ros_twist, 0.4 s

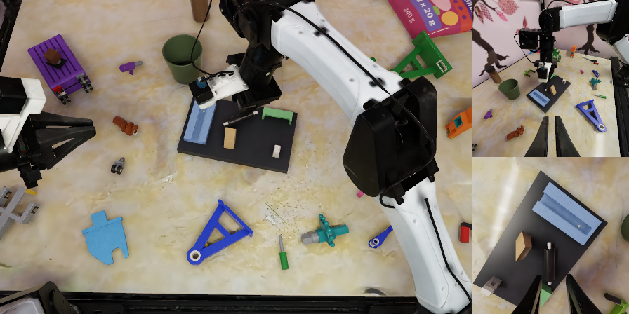R 395 9 70, -8 25 -97, 91 40 3, 33. L 250 230 236, 44 -85 -29, -89 -46 0, 9. Camera -2 12 712, 41 1 -91, 1 -100 -1

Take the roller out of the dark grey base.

right_twist: {linear: {x: 0.001, y: 0.001, z: 0.001}, angular: {x: 0.00, y: 0.00, z: 0.00}}
right_gripper: {position: 0.034}
left_twist: {linear: {x: -0.001, y: 0.000, z: -0.001}, angular: {x: 0.00, y: 0.01, z: 0.00}}
left_gripper: {position: 0.008}
